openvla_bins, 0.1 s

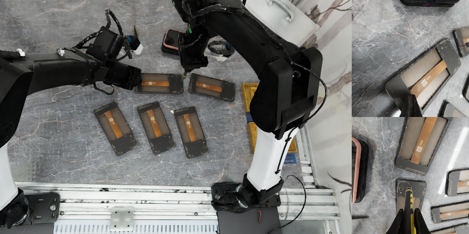R 34 -152 715, -15 35 93, 15 93 -32, 14. L -120 -114 762, 47 7 88, 83 32 -47, 0. Camera 707, 15 -34 -93

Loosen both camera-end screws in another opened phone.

128 128 128 128 128 128 0 128 128 128 128 128 128 0
